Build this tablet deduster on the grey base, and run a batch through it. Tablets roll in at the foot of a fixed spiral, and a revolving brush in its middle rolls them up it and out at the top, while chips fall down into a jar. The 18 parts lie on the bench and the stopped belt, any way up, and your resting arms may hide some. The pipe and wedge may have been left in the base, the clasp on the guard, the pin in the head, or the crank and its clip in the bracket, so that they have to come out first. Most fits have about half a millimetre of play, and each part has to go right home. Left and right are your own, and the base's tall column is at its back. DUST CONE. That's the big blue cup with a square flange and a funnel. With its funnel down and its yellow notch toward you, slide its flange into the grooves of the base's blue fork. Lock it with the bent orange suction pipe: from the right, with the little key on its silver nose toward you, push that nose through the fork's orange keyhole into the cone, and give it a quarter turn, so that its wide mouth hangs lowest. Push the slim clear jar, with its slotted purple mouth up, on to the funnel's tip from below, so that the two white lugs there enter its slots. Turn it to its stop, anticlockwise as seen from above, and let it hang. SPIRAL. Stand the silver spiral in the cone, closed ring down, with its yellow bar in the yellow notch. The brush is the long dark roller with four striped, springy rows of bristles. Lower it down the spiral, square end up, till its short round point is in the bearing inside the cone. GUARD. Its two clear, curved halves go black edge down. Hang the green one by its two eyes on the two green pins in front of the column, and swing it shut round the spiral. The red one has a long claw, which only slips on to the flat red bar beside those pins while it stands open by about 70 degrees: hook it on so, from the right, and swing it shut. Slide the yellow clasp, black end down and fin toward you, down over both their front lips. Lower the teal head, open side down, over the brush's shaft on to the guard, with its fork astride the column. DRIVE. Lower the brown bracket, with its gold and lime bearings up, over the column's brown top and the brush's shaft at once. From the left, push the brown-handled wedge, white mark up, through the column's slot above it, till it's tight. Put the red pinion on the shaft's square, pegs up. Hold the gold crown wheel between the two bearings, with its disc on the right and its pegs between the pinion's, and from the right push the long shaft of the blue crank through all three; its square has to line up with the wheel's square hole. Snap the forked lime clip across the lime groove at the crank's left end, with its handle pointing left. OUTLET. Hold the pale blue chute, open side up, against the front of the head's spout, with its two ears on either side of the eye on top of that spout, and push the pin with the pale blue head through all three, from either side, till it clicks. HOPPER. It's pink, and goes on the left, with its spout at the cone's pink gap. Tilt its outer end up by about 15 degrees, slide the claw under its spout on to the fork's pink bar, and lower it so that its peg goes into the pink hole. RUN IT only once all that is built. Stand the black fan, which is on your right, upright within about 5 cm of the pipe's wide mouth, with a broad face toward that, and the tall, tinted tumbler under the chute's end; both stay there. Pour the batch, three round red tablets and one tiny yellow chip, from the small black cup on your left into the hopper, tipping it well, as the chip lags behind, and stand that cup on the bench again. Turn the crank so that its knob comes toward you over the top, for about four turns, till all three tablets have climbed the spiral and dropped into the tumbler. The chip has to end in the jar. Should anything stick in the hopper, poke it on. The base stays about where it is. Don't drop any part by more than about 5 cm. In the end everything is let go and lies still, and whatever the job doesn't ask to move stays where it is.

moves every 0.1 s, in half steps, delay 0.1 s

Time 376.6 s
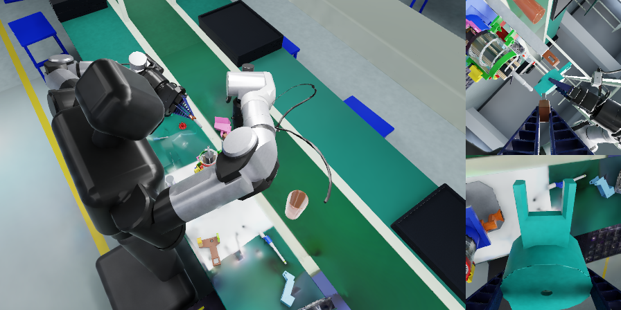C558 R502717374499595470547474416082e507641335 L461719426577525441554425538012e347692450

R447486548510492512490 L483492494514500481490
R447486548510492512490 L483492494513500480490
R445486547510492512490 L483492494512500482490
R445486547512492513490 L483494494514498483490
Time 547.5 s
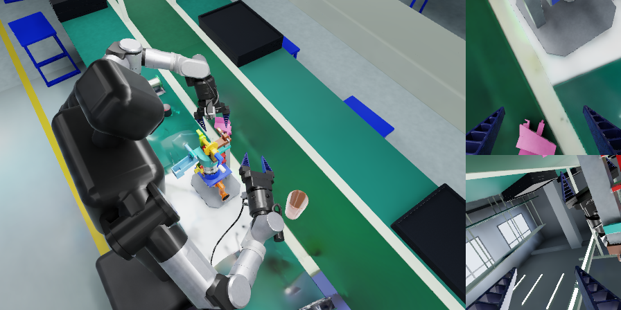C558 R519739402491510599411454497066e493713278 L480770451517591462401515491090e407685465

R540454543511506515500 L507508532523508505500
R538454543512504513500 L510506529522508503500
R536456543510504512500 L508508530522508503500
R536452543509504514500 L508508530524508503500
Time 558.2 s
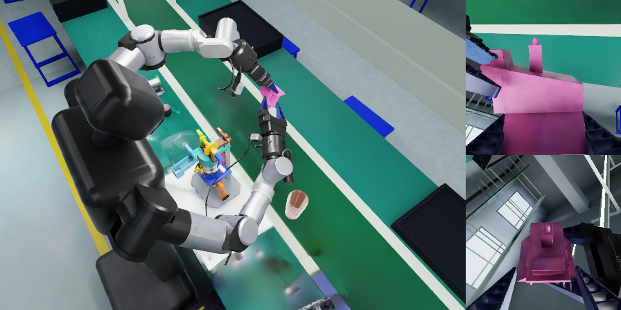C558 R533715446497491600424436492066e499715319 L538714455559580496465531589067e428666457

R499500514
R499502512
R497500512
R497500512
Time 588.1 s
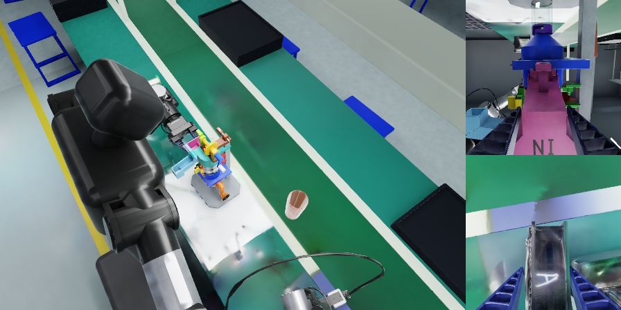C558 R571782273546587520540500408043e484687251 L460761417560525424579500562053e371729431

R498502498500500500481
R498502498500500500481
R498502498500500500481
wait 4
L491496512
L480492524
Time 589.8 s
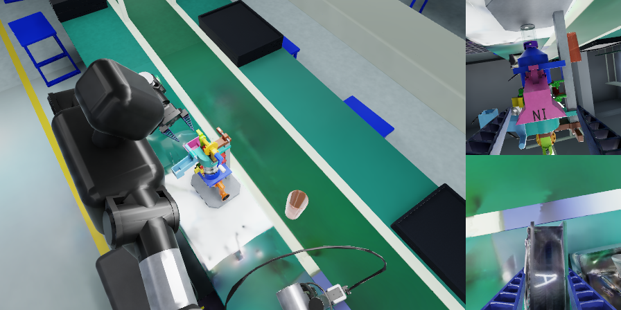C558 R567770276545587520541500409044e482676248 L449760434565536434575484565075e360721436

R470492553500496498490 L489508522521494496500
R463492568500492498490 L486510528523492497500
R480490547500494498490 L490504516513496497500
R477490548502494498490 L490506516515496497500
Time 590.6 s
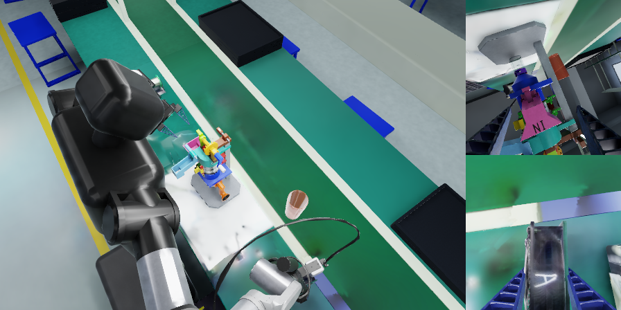C558 R553770294544587521544500410043e480672246 L445764443572548451568463564075e352719431

R472492555 L489506522519494496500
R460492569502492498490 L486508526521494496500
R477492548502494498490 L492504517515496497500
R477492548502496498490 L493506515515496497500
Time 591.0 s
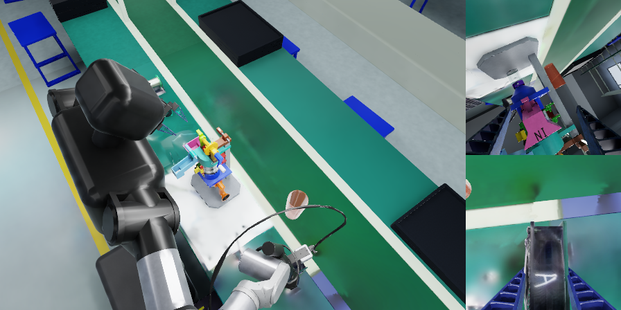C558 R546770304544587522546499411043e480676247 L443765448576553461564452560075e349718428

R469492557500494498490 L489510522519494496500
R459492573502492498490 L486512526521492496500
R478492546 L491506514515496499500
R477492548 L493506515515498499500
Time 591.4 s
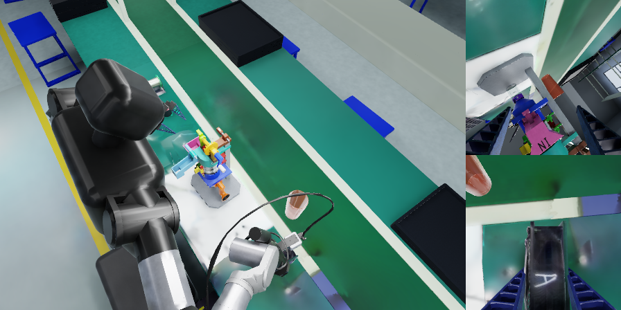C558 R539770314543587523549499413043e481681248 L441767452578556471561443555075e346718424

R470494555500496498490 L489508522521496498500
R459492573502492498490 L486512526523494499500
R478492546 L491506514515496499500
R477492548 L493506513515496499500
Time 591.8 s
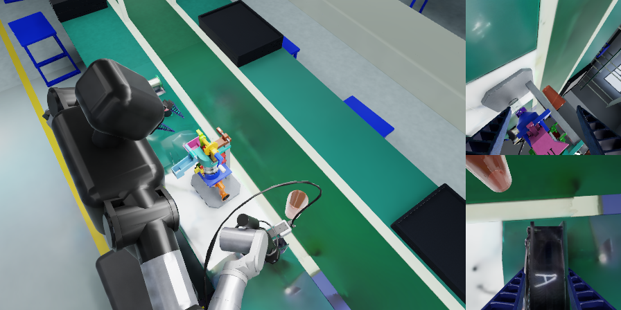C558 R533770323543587524551499414043e482689251 L439769457579559481559436549075e344718421

R470492555502496498490 L489510520520496500500
R458490573504492499490 L487514524522496501500
R478490544 L493508515515498499500
R476492546 L491508514515498499500
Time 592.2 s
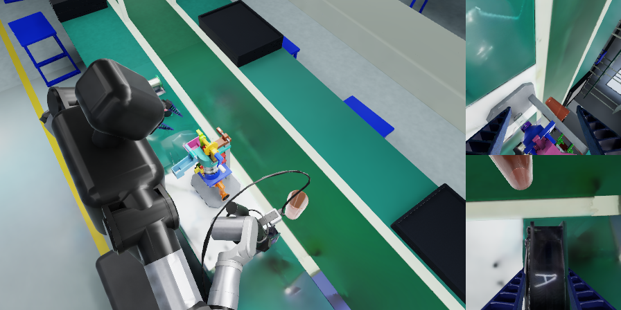C558 R526770332542587526553500415043e484696255 L437772460579560490558431542075e343718418

R470494553500496498490 L489510520520496500500
R458492571504492499490 L487514524522496503500
R478490546 L493508513514498501500
R476492546e517526534 L491508514514498501500
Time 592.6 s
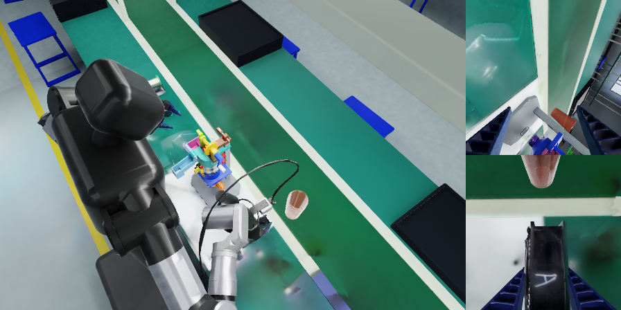C558 R519770342541587527555499416043e486705263 L434774465578562501558426533075e343719414

R470492553500498498490e522536550 L487512520520498502500
R458492571502492498490 L487516522524498503500
R478492546 L493510513514498503500
R476492544 L492510510514498503500
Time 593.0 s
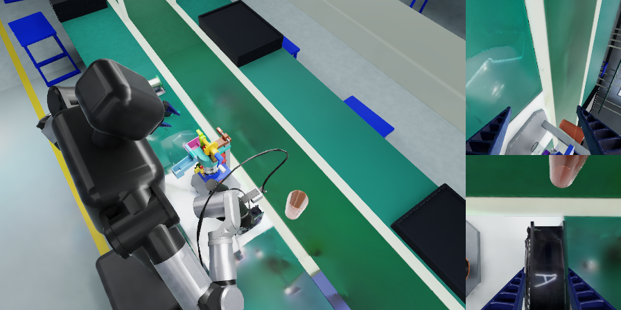C558 R512770352541587527557499418043e488712273 L432777469577563510560423523075e342720410

R470492551500498498490 L490514516520498504500
R458492569504494501490e522528568 L488518518521498505500
R478494542e524506542 L494508511514500503500
R479496540501496496490 L492510510516500503500
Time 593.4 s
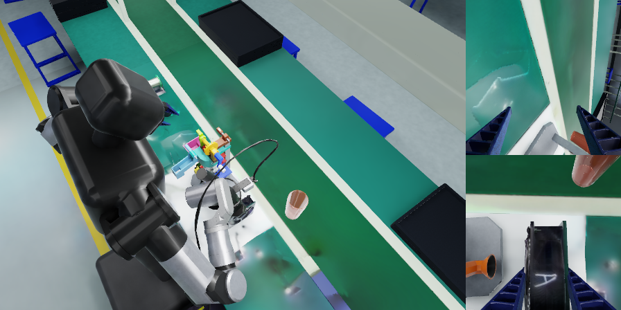C558 R505769362540587529559499419043e490718283 L430780473575564520562423513075e343720407

R470500551500496498490 L487516520523498505500
R460500563 L488520518521498505500
R482528537e511504535 L488518518523498505500
R493556521e508496508 L485520521525498508500
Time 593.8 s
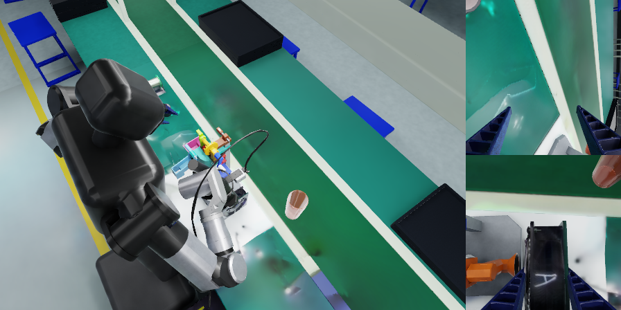C558 R499772371539587531560501420043e490721290 L427783477572562530565424501075e343721404

R501560506498498498490 L486518517521498507500
R501530504 L483520521525498508500
R502506502 L479526522530496511500e498498483
R505494503 L477526520532496511500e495496485
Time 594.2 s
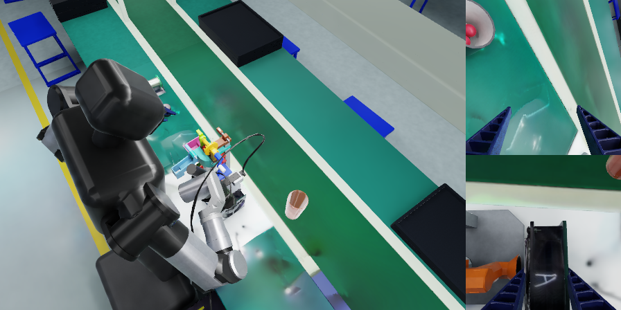C558 R498780371539587530561500421043e490721291 L424787483568559545570429487075e345723399

R505494503 L478524518532498513500
R505494503 L478524518532496515500
R503496503 L478522516532496515500
R503496503e513492505 L479520512531496517500e503500486
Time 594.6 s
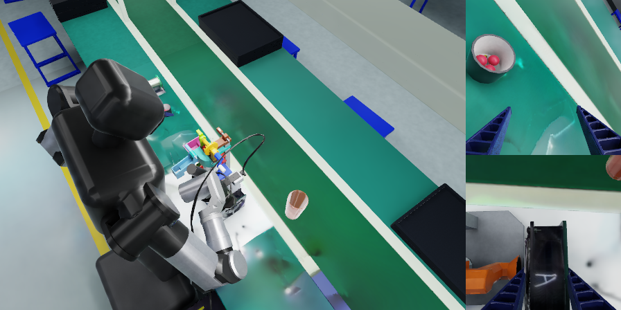C558 R499780371539587530561500421043e491721291 L419791487561553560577443472075e346723395

Re513490505 L477520509531496519500e505502487
L481516504529498519500
L480516506529496519500
L480514508531496519500
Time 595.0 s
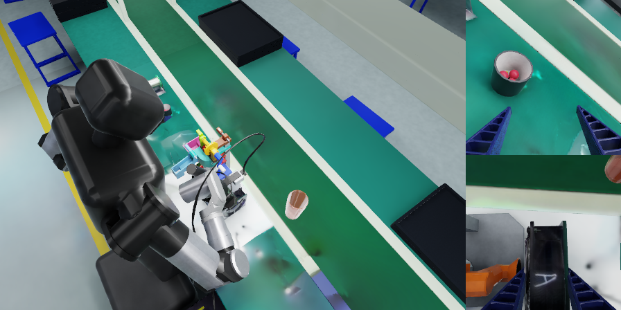C558 R499779371540587530561500421043e492720291 L414794490550544574586465462075e349725391

L480514506531496519500
L479514504528496521500
L481514504528494521500
L480512508529494519500
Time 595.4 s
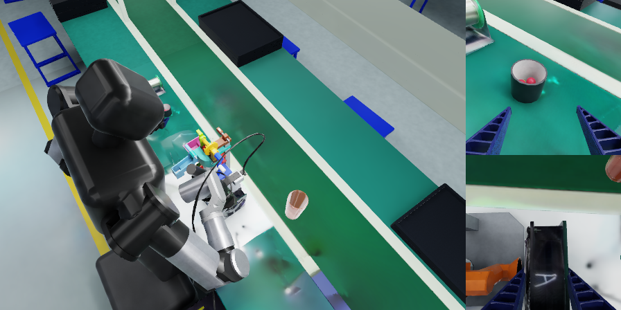C558 R499779371539587530561500421043e492719291 L409796492542533585591488460075e355729388

Re511492505 L480514508529496519500
Re513490505 L491514512518498512500
L505514515505498505500
L508504520
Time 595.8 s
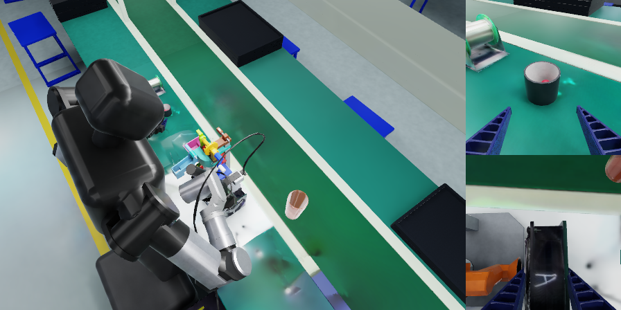C558 R499779371540587530561500421043e493719291 L408799494538527588592499461075e359731389

L506504518e494502527
L503506513e490500528
L508504508502502500500
L507504508
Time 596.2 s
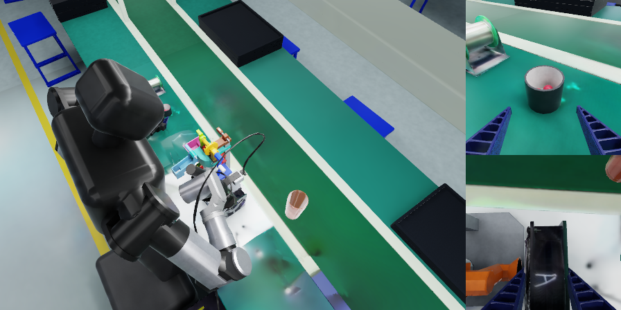C558 R499779371539587530561500421043e493719292 L409799497538526589592500461075e359732393

L506502510
L504502509
Re511492505 L502500509502500500500
Re511492505 L499500504
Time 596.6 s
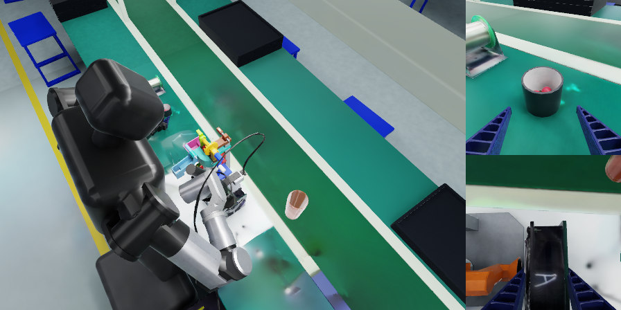C558 R499779371539587530561500421043e494718292 L409800499538526589592500461075e360732395

Le492496510
Le490496510
hold
hold
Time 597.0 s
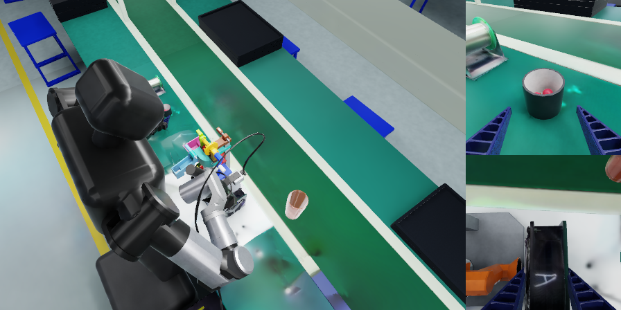C558 R499779371539587530561500421043e495718292 L410800499538525589592501461075e359732396

hold
hold
hold
hold
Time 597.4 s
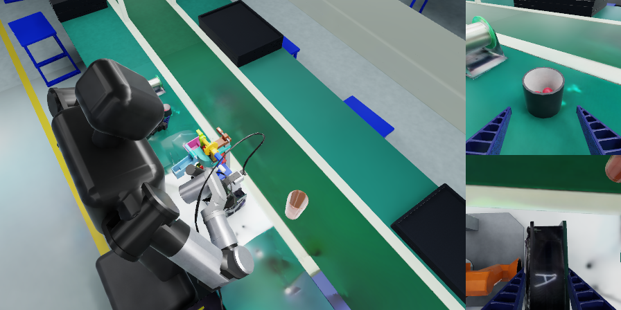C558 R499779371540587530561500421043e495717292 L409800499538526589592500461075e359732396

hold
hold
R500504500
R500506500
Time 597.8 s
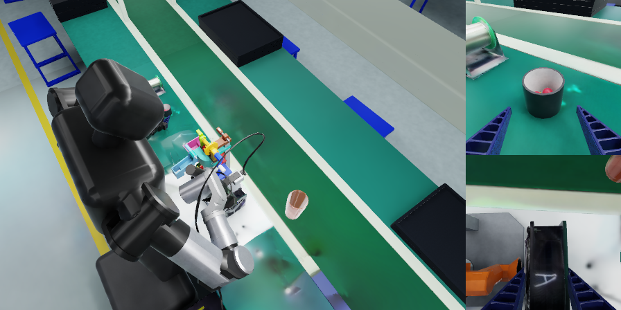C558 R499780372539587531561500421043e495717292 L409800499538526589592500461075e359732397

R500506498
R500506498
R500508498
R500508498
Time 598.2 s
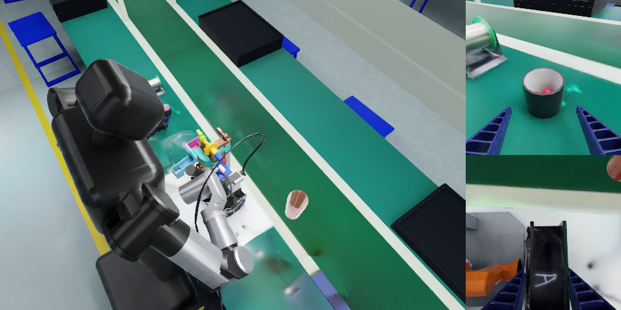C558 R499781371539587531561500421043e495718292 L409800499538526589592500461075e359732397

R500506498
hold
hold
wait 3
R498502498498500500524
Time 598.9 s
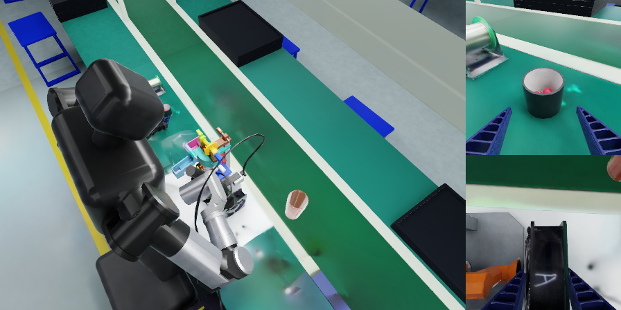C558 R499781371540587531561500421046e494718292 L409800499538526589592500461075e359732397

R498502498498500500524
R498502500500500500518
hold
hold
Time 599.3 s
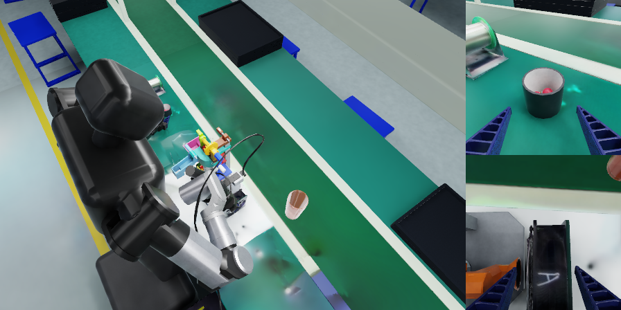C558 R499781371540587530561500421066e494718292 L409800499538526589592500461075e359732397

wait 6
R497490497
R493482494
R489474494
R488470491
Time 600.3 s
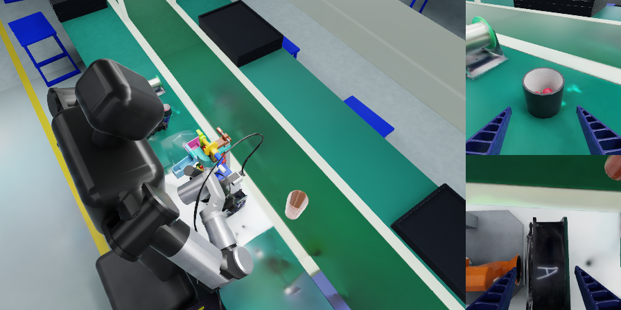C558 R497779370540587530561499421066e495717291 L409800499538526589592500461075e359732397

R500468492503500497500
R514468491506500493500e521476490
R543476491509502488537e524466473
R563482491512502484537
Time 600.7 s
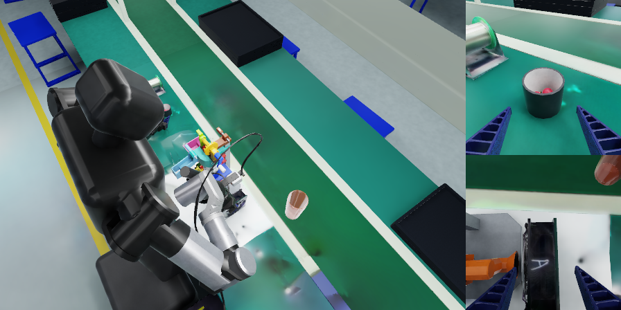C558 R501773368544583533560499420079e497714288 L409800499538526589592500461075e359732397

R564488489512502484524
R564490489512502484505
R568492490512504484500
R566492488510504484500
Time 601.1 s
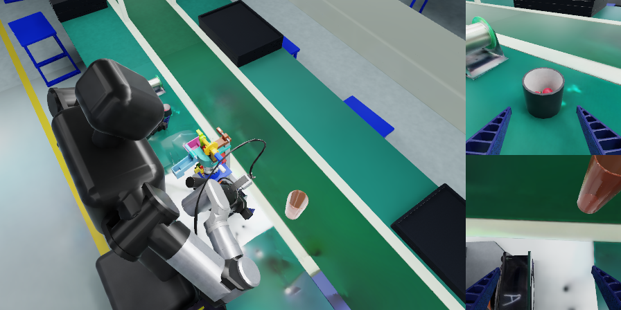C558 R516770366556573540558499419102e498707279 L409800499538526589592500461075e359732397

R564492487510502484500
R569490486512504484500
R569492486512504484500
R566494488509502486500
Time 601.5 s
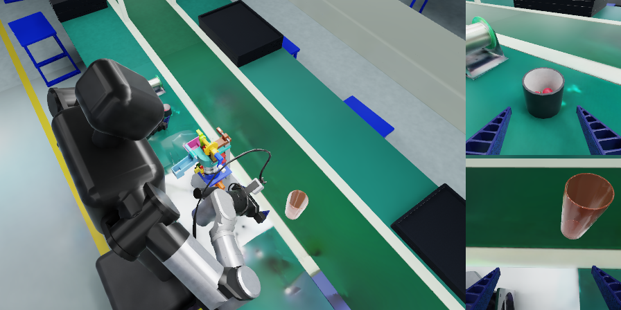C558 R530768364564562544557500418102e498703273 L409800499538526589592500461075e359732397

R569496486509502486500e505474485
R569494486509504488500e507478487
R567498486505502489500
R564498487506502489500
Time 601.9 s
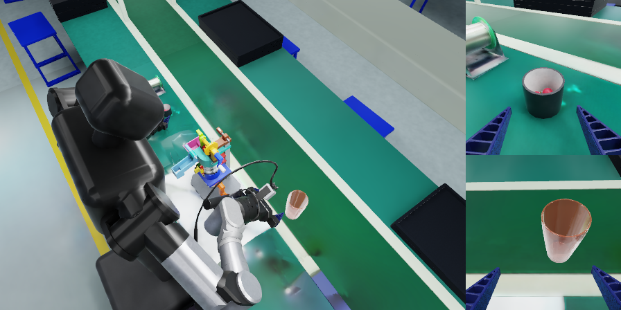C558 R542767362570555547556500417102e498700271 L409800499538526589592500461075e359732397

R556500488504502493500
R539502490501502496500
R533502501
R526506510502500498500
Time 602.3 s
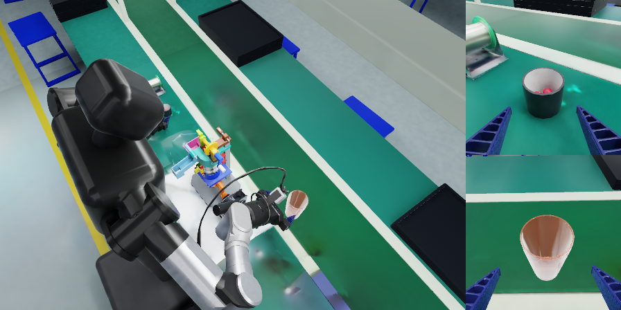C558 R551768360572551546555499416102e498699270 L409800499538526589592500461075e359732397

R522508513
R518506510
R515504507
R511504506
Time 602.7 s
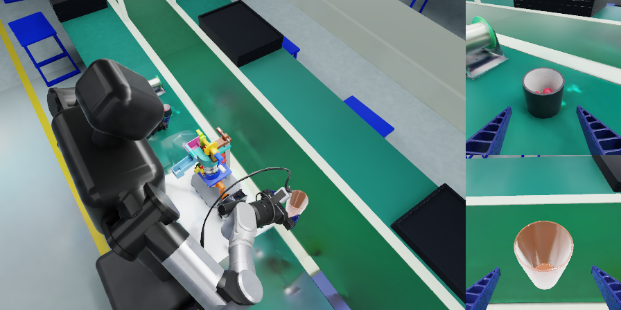C558 R554770362572551547554500416102e499700272 L409800499538526589592500461075e359732397

R511504506
R511502506
R509502506
R508502508500500498500
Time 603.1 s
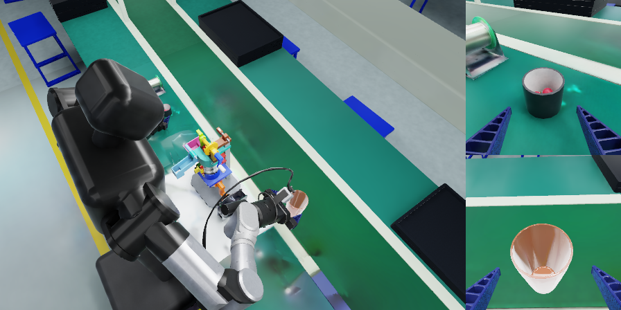C558 R556771363572551547554500416102e499700273 L409800499538526589592500461075e359732397

R505502505
hold
hold
hold
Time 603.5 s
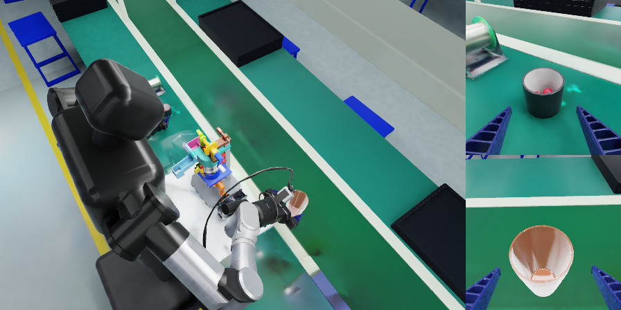C558 R557771363573550547554500416102e499701274 L409800499538526589592500461075e359732397

hold
R510506510
R517514516
R519514514
R516514512
R512510509
